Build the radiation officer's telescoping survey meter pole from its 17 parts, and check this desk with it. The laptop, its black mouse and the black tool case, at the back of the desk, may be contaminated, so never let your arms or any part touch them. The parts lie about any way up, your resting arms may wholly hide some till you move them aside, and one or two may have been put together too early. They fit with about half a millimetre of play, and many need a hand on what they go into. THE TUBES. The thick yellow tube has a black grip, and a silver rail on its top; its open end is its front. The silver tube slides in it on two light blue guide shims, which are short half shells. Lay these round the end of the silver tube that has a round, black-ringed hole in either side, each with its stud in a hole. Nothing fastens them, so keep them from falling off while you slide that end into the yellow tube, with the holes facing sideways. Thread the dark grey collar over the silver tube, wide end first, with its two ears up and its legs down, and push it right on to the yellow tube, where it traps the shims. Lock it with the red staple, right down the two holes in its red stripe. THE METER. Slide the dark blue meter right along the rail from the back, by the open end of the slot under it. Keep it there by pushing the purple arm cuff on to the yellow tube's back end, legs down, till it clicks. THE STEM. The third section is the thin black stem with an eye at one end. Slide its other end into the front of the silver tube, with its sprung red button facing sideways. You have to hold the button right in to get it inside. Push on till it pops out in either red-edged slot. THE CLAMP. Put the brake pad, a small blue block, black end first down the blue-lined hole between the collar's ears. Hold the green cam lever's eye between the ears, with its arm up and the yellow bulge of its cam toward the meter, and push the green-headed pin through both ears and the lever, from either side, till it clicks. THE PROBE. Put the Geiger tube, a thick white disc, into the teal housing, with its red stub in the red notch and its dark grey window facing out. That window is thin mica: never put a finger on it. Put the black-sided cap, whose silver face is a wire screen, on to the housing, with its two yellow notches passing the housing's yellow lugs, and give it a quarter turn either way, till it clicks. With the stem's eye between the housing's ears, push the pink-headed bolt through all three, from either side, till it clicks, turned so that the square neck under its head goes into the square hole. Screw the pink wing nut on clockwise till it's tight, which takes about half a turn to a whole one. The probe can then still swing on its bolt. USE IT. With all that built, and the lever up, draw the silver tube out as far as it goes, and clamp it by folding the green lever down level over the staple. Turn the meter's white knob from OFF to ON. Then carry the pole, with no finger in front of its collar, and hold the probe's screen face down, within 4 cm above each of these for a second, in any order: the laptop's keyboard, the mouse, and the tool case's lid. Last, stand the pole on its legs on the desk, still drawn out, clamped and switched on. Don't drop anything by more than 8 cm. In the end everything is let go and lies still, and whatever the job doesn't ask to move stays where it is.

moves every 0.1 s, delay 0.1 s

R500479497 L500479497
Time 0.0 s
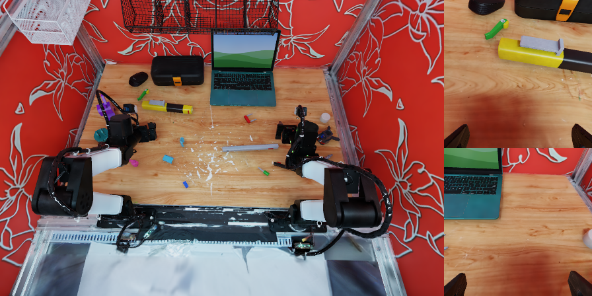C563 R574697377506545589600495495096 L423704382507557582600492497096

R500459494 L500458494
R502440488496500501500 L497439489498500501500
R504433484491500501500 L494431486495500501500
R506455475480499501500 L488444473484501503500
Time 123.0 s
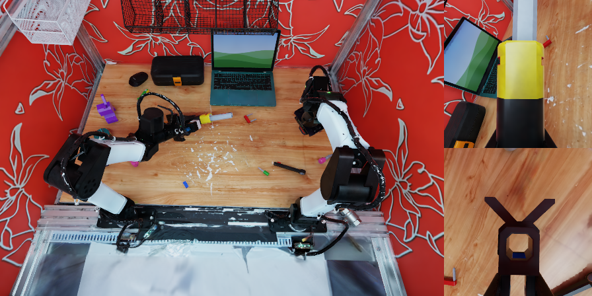C563 R578689366511595528548520415028 L480689378574533559524569431033

R457465499506495518500 L497491509502494497490
R455463500506494518500 L498492508503495498490
R455462500507494519500 L499491507504496499490
R456463499507494518500 L499491507504496499490
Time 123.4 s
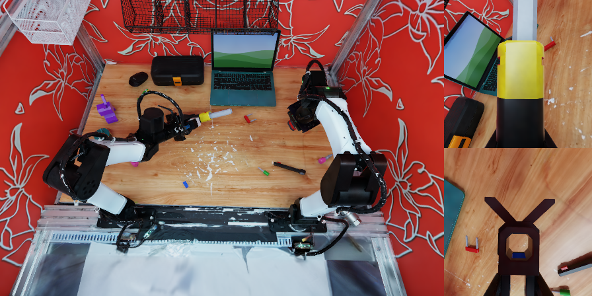C563 R567682367494595531548530418028 L480688379572533561528566430033

R455462499507494519500 L499492506504497499490
R454460499507494520500 L499494505503498499490
R456461499507494519500 L500495503
R455459499507494519500 L500498502
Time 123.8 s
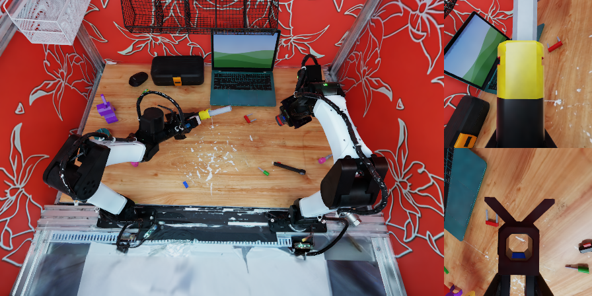C563 R555676367477591534546541421028 L479686381571530564531568433033

R454458498507494520500
R456458498508494519500
R455458498508494520500
R454456499508494521500
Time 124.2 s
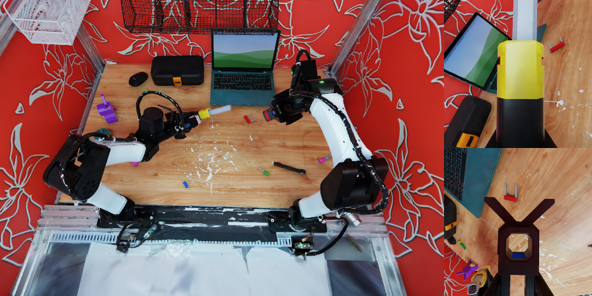C563 R543669367462586534543549424028 L479686381571530564531568434033

R455455501509494520500
R458456502510495519500
R462461502510495517500
R467464502509496515500
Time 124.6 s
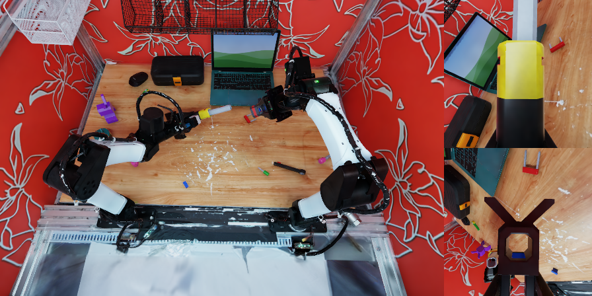C563 R532663368448578534538557427028 L479686381571530564531568434033

R471466501509496513500
R476468501508497511500
R479472501508497509500
R481475500508498507500
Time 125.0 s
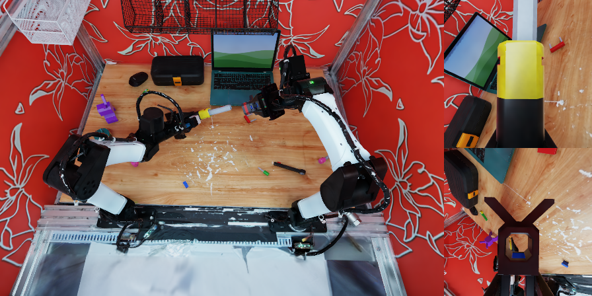C563 R525660368441573535534561428028 L479686381571530564531568434033

R482478500508498506500
R483481500507498505500
R485483500507498505500
R488485500506499504500
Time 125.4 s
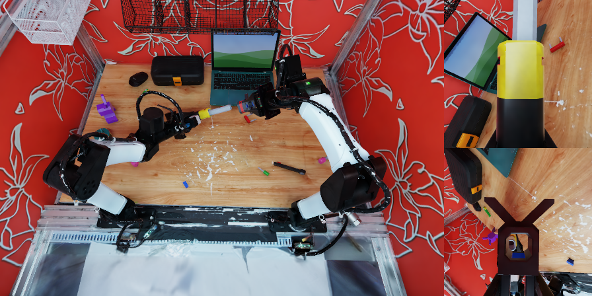C563 R521659368439571535533563430028 L479686381571530564531568434033

R491486500506499503500
R493486500506499503500
R494487500506499503500
R494487499506499503500
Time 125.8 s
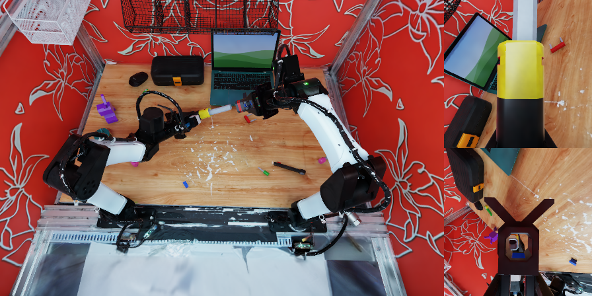C563 R520659369439570536532564430028 L479686381571530564531568434033

R494486499506498502500
R496486499505498502500
R498488500504499502500
R499491500503499501500
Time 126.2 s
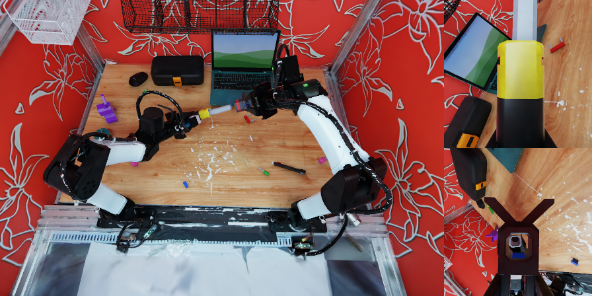C563 R519658368438569537532566432028 L479686381571530564531568434033

R499493501
R499496500
R499496501
R499497501
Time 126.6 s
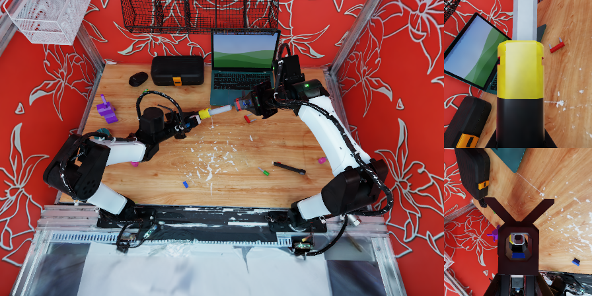C563 R519656368437568538532567433028 L479686381571530564531568434033

R499498500
hold
hold
hold
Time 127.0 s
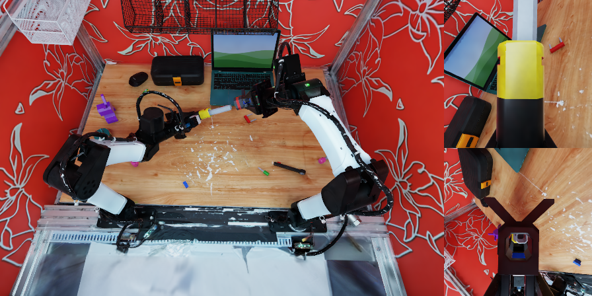C563 R519655369437567539532568434028 L479686381571530564531568434033

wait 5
R499505498501500501500
R499508497502499502500
R496509497
R494507498
R492503501
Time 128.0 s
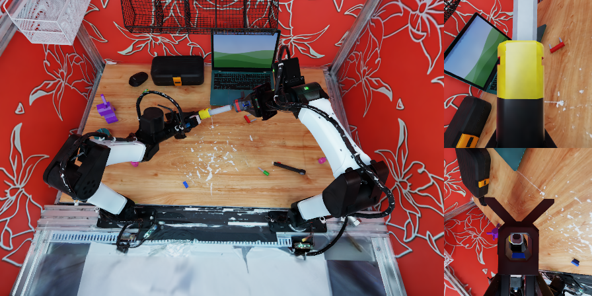C563 R518657368436567538532568435028 L479686381571530564531568434033

R492503501
R493506501
R495507501
R498507502
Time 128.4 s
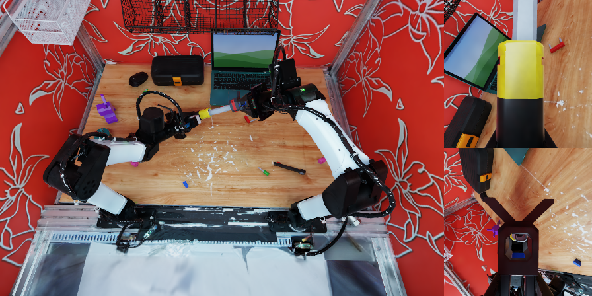C563 R515657367434565538533570437028 L479686381571530564531568434033

R500506503499503500500
R502506503499503499500
R502507503499503499500
R502507503499503499500
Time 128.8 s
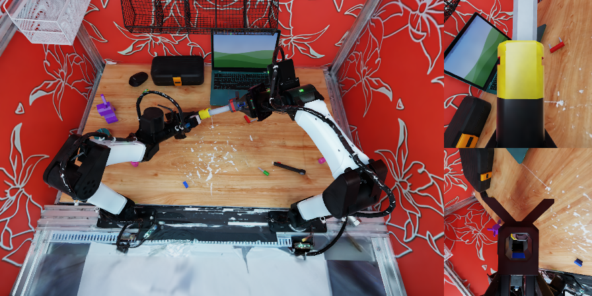C563 R514657367434565538533570437028 L479686381571530564531568434033

R502506502499503499500
R502506502
R501504501
R501502501
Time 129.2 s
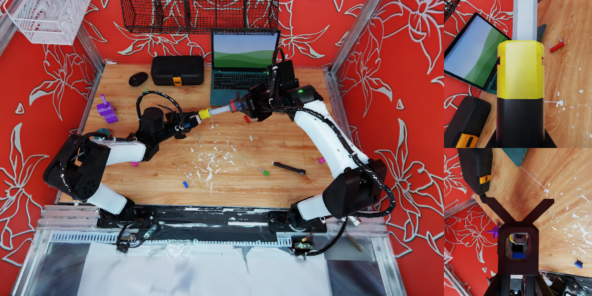C563 R515659368435565539532570436028 L479686381571530564531568434033

hold
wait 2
R498501500
R497502500
R496502500
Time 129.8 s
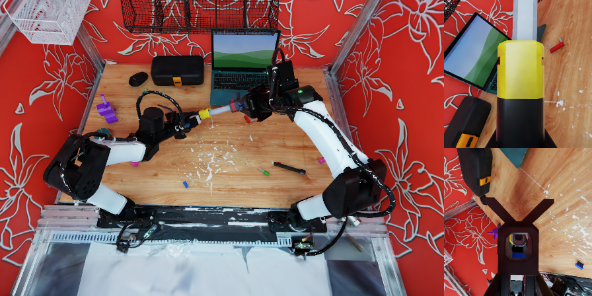C563 R515659368436566539532570436028 L479686381571530564531568434033

R496503500
R495503500
R494504501
R493505501
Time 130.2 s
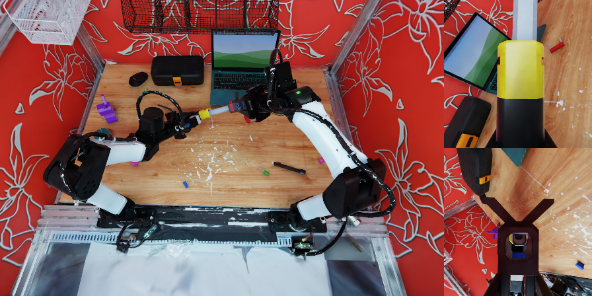C563 R513659368435565539532570436028 L479686381571530564531568434033

R492505502
R493506502
R492507502
R492508503
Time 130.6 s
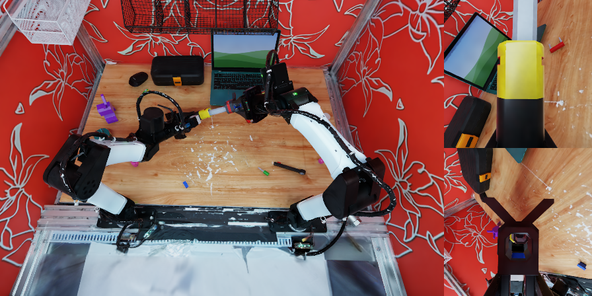C563 R511660367435565540532570437028 L479686381571530564531568434033

R492509503
R495507503
R498506503
R499504503
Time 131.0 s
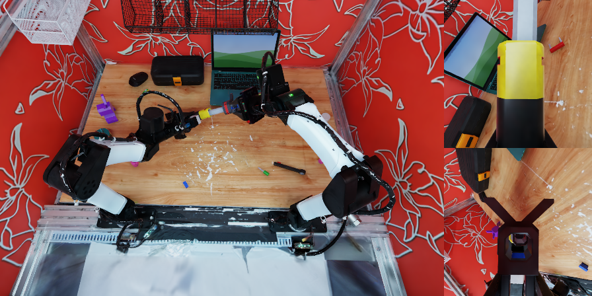C563 R509661368435565539532570436028 L479686381571530564531568434033

R499504503
R499504502
R499504502
R500504502
R500502501
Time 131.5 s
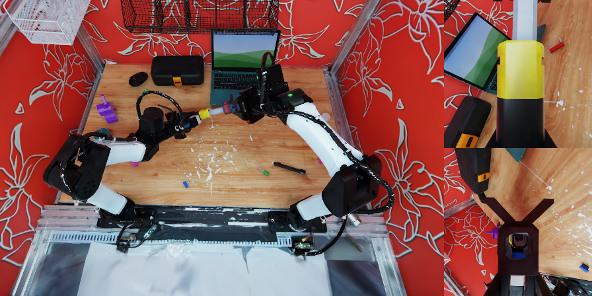C563 R509662368436566539532570436028 L479686381571530564531568434033

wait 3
R502500500500500501500
R504500501499499502500
R502501500
R498502499
